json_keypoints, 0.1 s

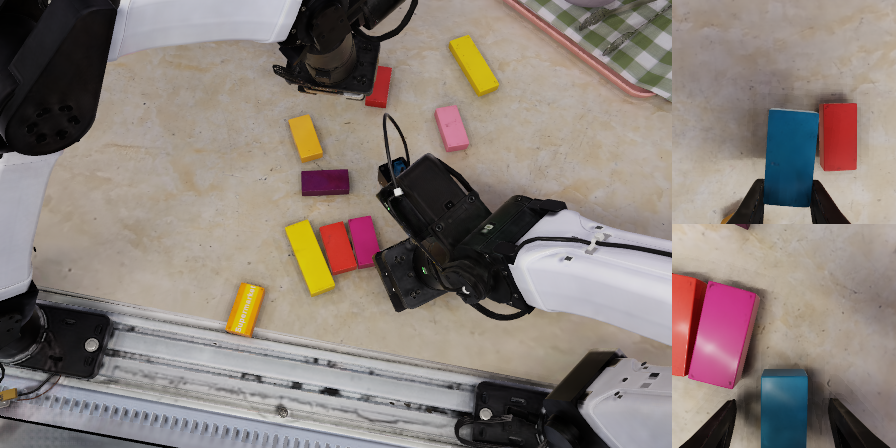R 158 -122 18, 27 21 -94, 59 -80 -1, 65. L 376 4 47, 36 -7 -93, -3 -100 6, 29. Camera -111 -66 717, 40 6 -92, 17 -99 1
{"right": {"points": [125.6, -146.5, 130.8, 133.3, -87.4, 18.3, 183.5, -155.6, 17.9]}, "left": {"points": [333.2, 11.8, 158.8, 375.5, -20.5, 48.5, 377.1, 28.4, 45.7]}}

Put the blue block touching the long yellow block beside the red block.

{"right": {"points": [125.5, -146.5, 130.8, 132.8, -86.9, 18.3, 184.0, -156.2, 17.9]}, "left": {"points": [337.4, 13.6, 142.3, 379.0, -7.7, 30.1, 379.6, 30.5, 29.6]}}
